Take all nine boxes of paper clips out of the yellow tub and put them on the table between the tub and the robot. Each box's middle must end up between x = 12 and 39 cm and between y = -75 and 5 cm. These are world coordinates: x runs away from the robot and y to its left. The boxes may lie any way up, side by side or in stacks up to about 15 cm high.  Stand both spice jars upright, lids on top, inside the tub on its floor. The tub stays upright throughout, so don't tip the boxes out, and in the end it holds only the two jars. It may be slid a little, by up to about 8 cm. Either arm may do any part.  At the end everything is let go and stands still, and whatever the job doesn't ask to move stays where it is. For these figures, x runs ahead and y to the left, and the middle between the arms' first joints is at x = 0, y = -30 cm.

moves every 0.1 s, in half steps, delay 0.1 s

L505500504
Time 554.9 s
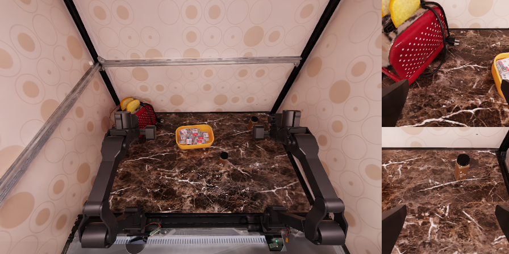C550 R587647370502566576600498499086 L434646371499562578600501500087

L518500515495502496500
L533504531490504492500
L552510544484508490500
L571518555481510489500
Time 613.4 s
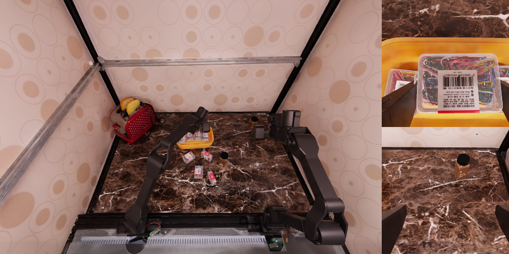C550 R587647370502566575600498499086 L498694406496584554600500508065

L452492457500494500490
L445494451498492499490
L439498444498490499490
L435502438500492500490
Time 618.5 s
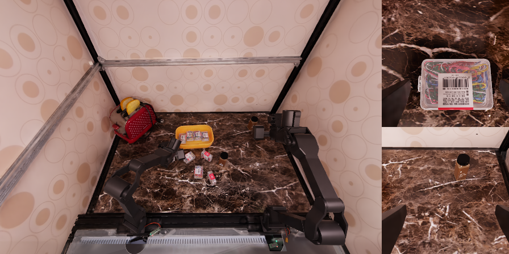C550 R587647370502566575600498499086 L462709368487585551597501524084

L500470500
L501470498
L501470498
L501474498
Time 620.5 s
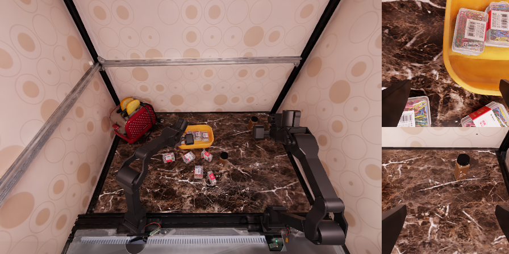C550 R587647370502566575600498499086 L479694385500590544599494511084

L559484549492516493500
L555488543492514493500
L552490540492514493500
L547494534492514493500
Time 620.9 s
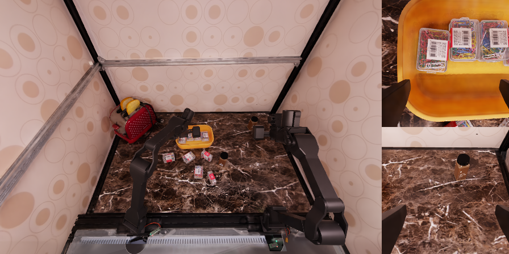C550 R587647370502566575600498499086 L490692395509592539599490502084

L541496528494512494500
L534498523496510494500
L528500516495510496500
L522500510497508497500
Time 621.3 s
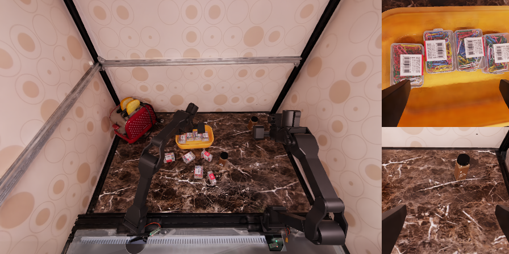C550 R587647370502566575600498499086 L497691400515593534599486495084

L513500505
L504502501
hold
hold
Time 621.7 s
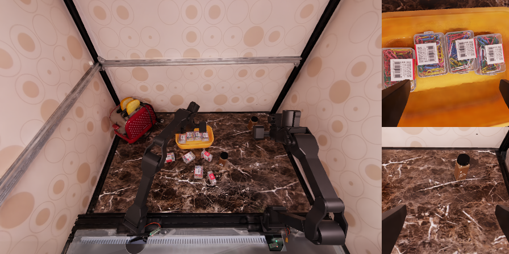C550 R587647370502566575600498499086 L499692400517593533599484494084

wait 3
L500502500498502499500
L497500501500506500500
L495504502499512502500
L491504501501518504500
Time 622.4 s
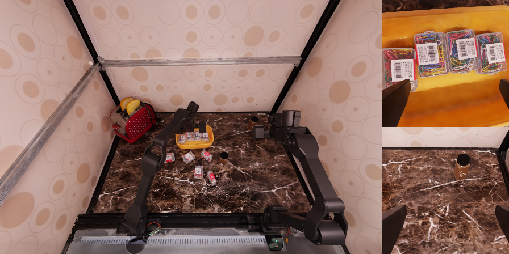C550 R587647370502566575600498499086 L498692400517593532598485490084

L489502502502524507500
L487506502502530507500
L486504503502536507500
L482506504502538507500
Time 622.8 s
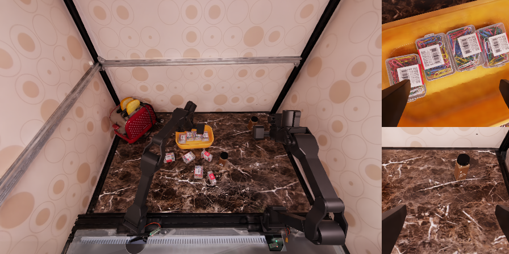C550 R587647370502566575600498499086 L495693401520593530595489470084

L482504504504540508500
L482502502504544506500
L480506503504546506500
L480502503506548506500
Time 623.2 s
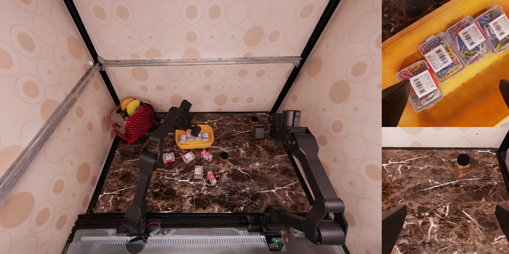C550 R587647370502566575600498499086 L491693402525594525582493443084

L480502503508548507500
L480502503509548505500
L477502505509546503500
L478504503509546503500
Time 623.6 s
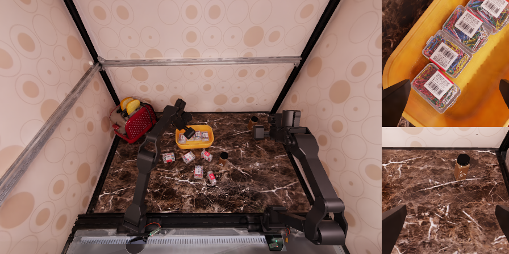C550 R587647370502566575600498499086 L487693403530593521559499419084

L480500503512544502500
L484500503510542502500
L483502500508538501500
L484498503511536500500
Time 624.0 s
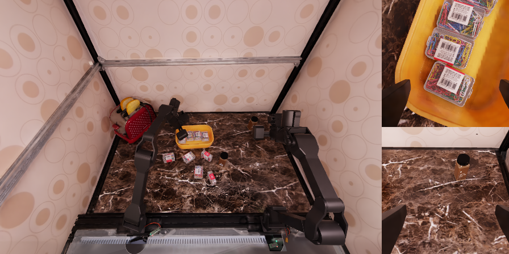C550 R587647370502566575600498499086 L483693403536592517533505406084

L485500501511530500500
L490500498508526501500
L491500501506520500500
L493498502506516500500
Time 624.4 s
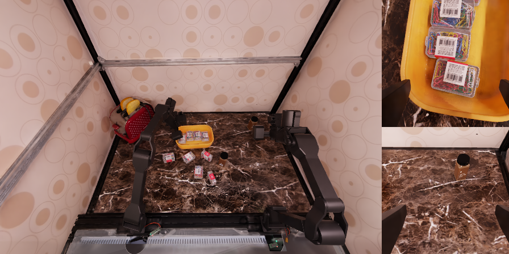C550 R587647370502566575600498499086 L480693404540590516516510402084

L496502501503510499500
hold
hold
hold
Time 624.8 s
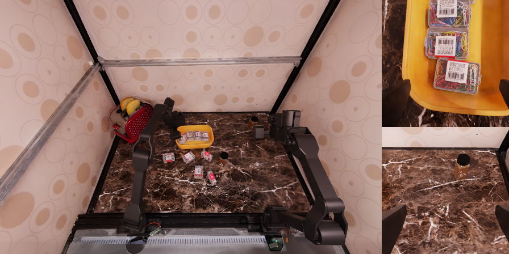C550 R587647370502566575600498499086 L480693404541590515511512401084

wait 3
L504512501500498506500
L508522501498498510500
L511530500498500512500
L506530500500500513500
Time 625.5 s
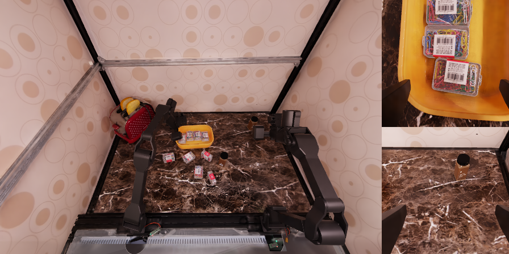C550 R587647370502566575600498499086 L481696404537592515511512401084

L506528500500498513500
L506524502498498510500
L506526500498498510500
L504528501498498512500
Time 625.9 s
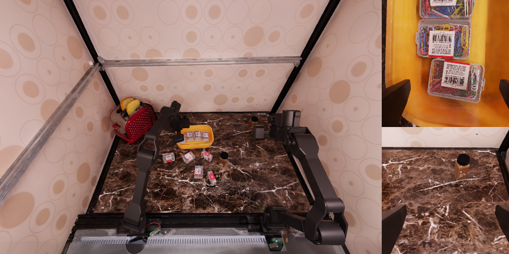C550 R587647370502566575600498499086 L482702404529595514510512401084

L502530501497498514500
L504524501498498512500
L502526501500498511500
L499528502502498511500
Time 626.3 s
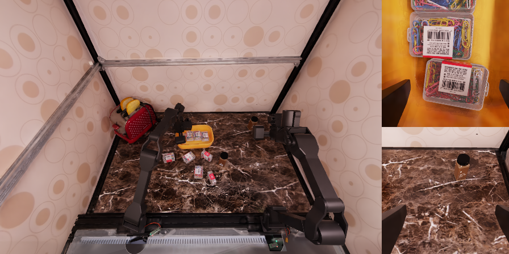C550 R587647370502566575600498499086 L483707404520597514510512401084

L500522500502500507500
L500516500499500504500
L502518501497500503500
L502516501
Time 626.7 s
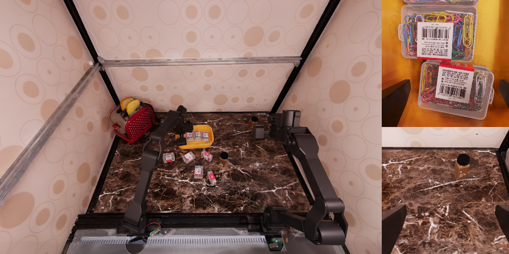C550 R587647370502566575600498499086 L483711404517598514510512401084

L500510500
L498506499497498501469
L498502499500498500469
L500500500500500500483
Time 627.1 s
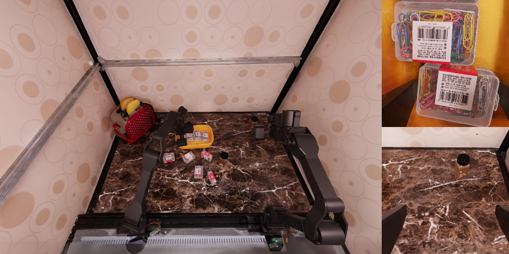C550 R587647370502566575600498499086 L483713404515598513511512401068

L500500500500502500485
L500500500500500500485
L499500502500500500485
L502488501503500499490
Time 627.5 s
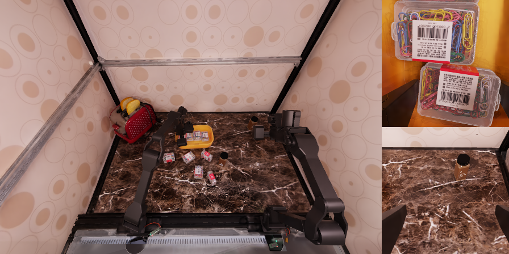C550 R587647370502566575600498499086 L483713404516598513511512401068

L498476499503500497490
L497470497503502492490
L496468499502502490490
L496468499498502487490
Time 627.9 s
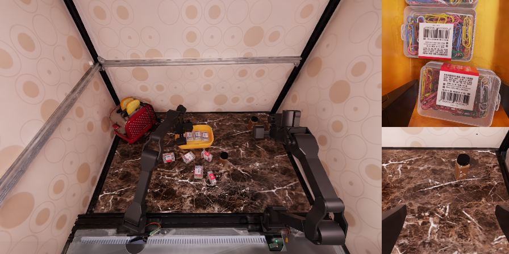C550 R587647370502566575600498499086 L483708404520597515511513401068

L498470499498502487490
L496470499500502487490
L494470500502502488490
L494470498500502487490
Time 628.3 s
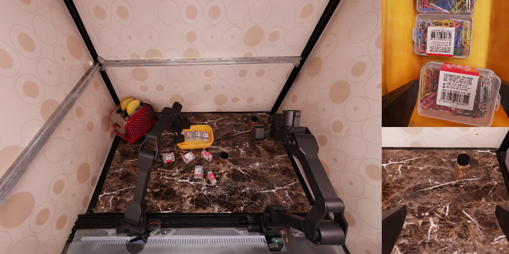C550 R587647370502566575600498499086 L482702404528595514511511401068

L496476499502502490490
L494476500502502490490
L494474498502502488490
L494468500503502486490
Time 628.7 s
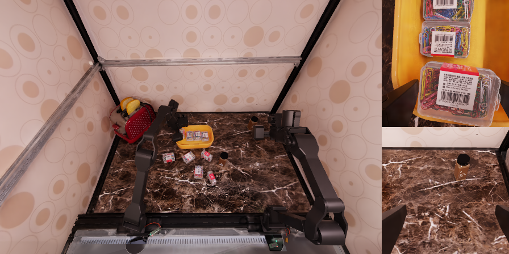C550 R587647370502566575600498499086 L481698404535593515511511401068

L494476498500502489490
L498488499
hold
hold
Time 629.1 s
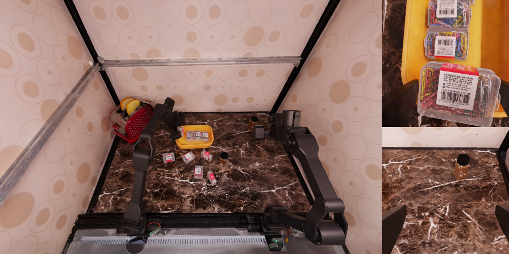C550 R587647370502566575600498499086 L480694404541590515511511401068

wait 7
L501500496
L507500486497494503490
L516498467494490504490
L521496452491484507490
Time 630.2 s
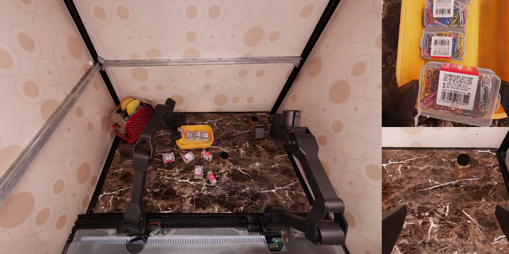C550 R587647370502566575600498499086 L481694402539591514512510401068

L523502436490480509490
L521504425490476511490
L518504413491472514490
L513510405491472514490
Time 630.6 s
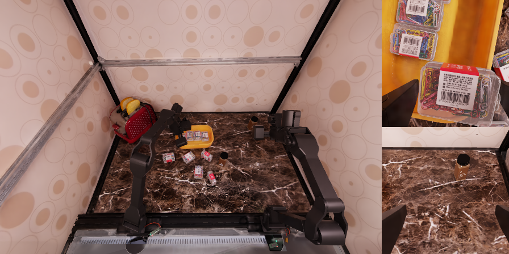C550 R587647370502566575600498499086 L486694386528595513528505404068

L504514400493472512490
L495516401495470513490
L490518403498470512490
L484522409500474511490
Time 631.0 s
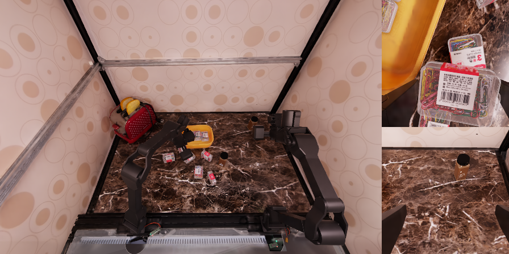C550 R587647370502566575600498499086 L486696368517597514544505410068

L480522420503476510490
L481518436504480508490
L484514450502486505490
L491508473501492503490
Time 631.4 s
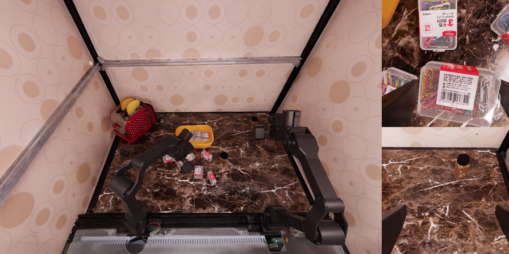C550 R587647370502566575600498499086 L481699352507598519558511419068

L496504488
hold
hold
hold
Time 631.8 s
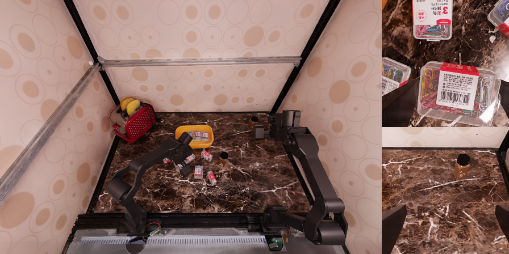C550 R587647370502566575600498499086 L481700351507598519558511419068

hold
L500512500
L500524500
L500530500
L499530502
L500532500
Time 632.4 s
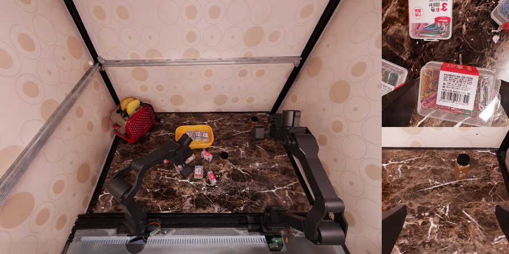C550 R587647370502566575600498499086 L481705351507598519558511420068

L502530501
L500528500
L500520500
L502518501
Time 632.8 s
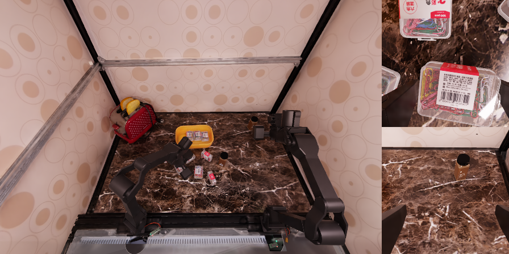C550 R587647370502566575600498499086 L481710351507598519558511420068

L500520500
L500516500
L500510500
L502504501
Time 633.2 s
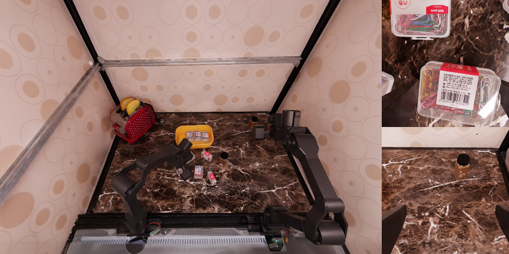C550 R587647370502566575600498499086 L481713351507598519558511420068

L501502498500500500516
L500502500500500500516
L500498500500500500513
L500496500
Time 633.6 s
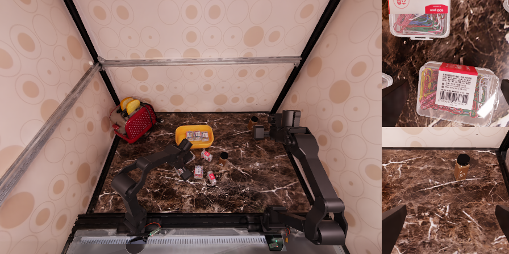C550 R587647370502566575600498499086 L481713351507598519558511420084

L500486500
L500474500
L500480500
L500482500
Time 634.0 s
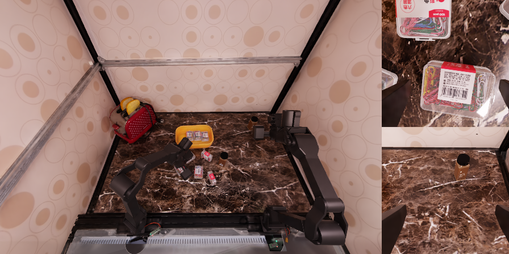C550 R587647370502566575600498499086 L481710351507598519558511420083

L501478498
L501474498
L500484500
L500494500
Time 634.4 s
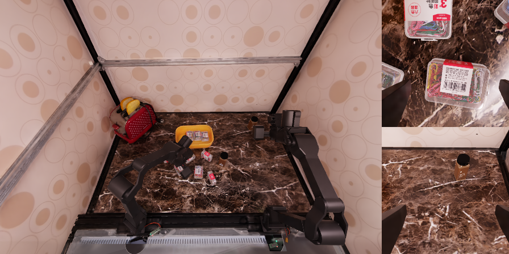C550 R587647370502566575600498499086 L481706351507598519559511420083

hold
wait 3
L502496505
L507494517500494500500
L513486534503484497500
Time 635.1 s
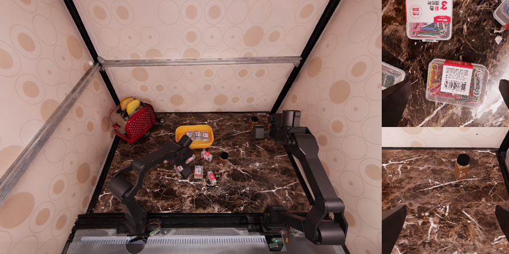C550 R587647370502566575600498499086 L482705352507598519559511420083

L517480553504476495500
L522476568506470494500
L525472579506466494500
L525472585507460492500
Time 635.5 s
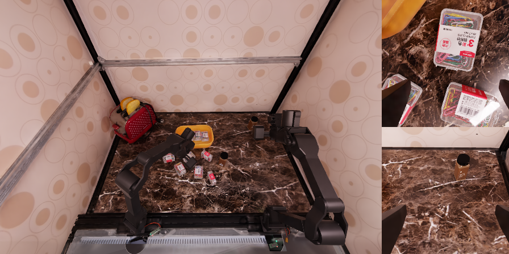C550 R587647370502566575600498499086 L486701365506597525574512434083

L523472591508456490500
L522474593508454488500
L520474592508456488500
L514478590508456488500
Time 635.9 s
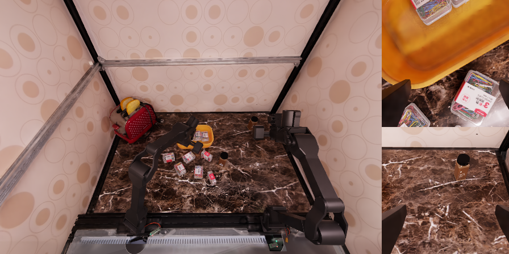C550 R587647370502566575600498499086 L491697381504595531590510457083

L511482582508456488500
L509486575509458486500
L506492566508462488500
L501492558508468490500
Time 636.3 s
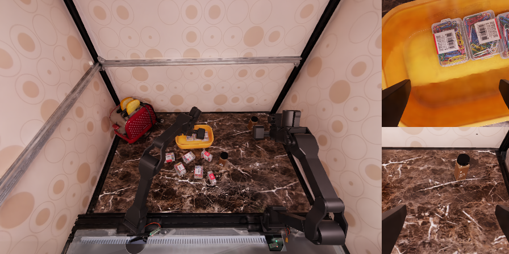C550 R587647370502566575600498499086 L493694399501592538599504489083

L499496544505474491500
L499498532505480493500
L498498518504488495500
L500502506
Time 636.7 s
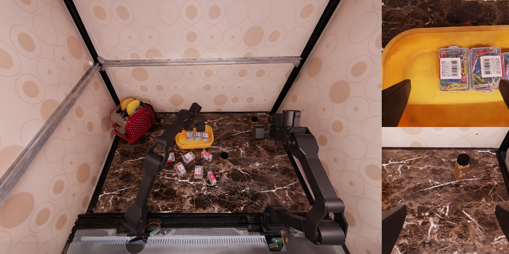C550 R587647370502566575600498499086 L493693406499591542600499504083

L499504502
hold
hold
hold
L499512504498500499460
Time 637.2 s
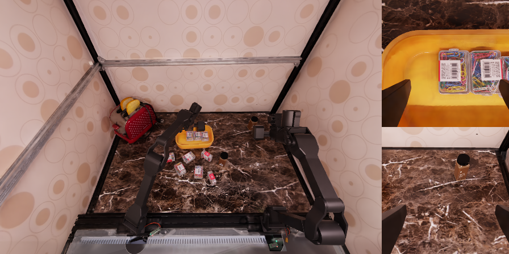C550 R587647370502566575600498499086 L493693406499591542600499504083

L497524508496502499460
L498530510494502498460
L498528510496500499465
L498528510496500499487
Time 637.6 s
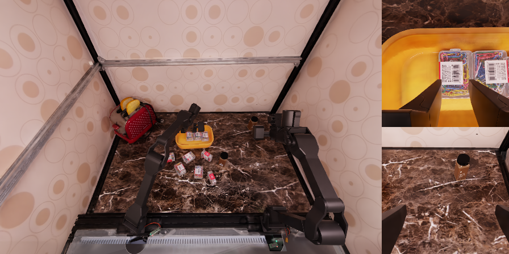C550 R587647370502566575600498499086 L493698407500592539600498504018

L499528508496500499494
L500524506496500499506
L500524506
L502526507
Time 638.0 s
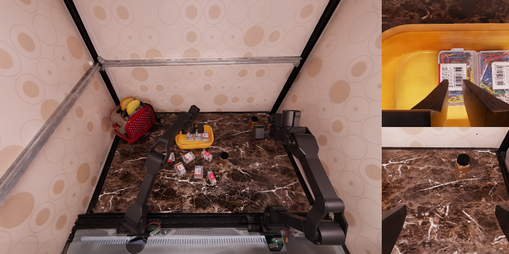C550 R587647370502566575600498499086 L492704408501593537600498504012

L504530506
L503520503
L499516502
L499516502
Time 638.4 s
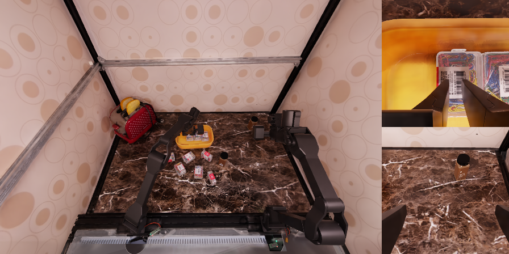C550 R587647370502566575600498499086 L493708409501593537600498504012

L494512500
L490504498
L484506496
L482504496
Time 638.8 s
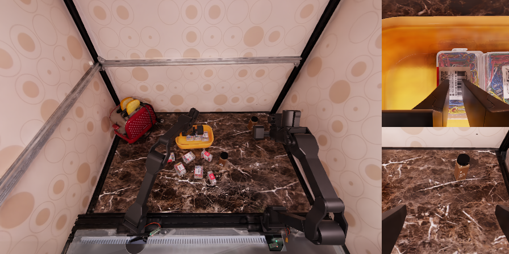C550 R587647370502566575600498499086 L492709409501592538600497504012

L482506496
L487504495
L488504498
L492498497
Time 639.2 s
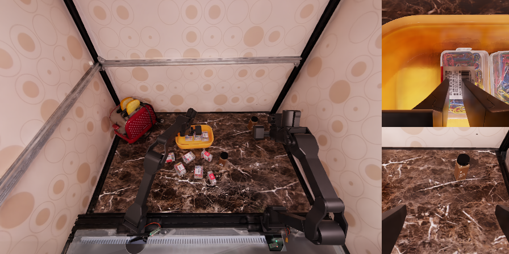C550 R587647370502566575600498499086 L489709409501592538600497504012

L497490497
L503488497497500501540
L510482497497500501540
L512484496497500501534
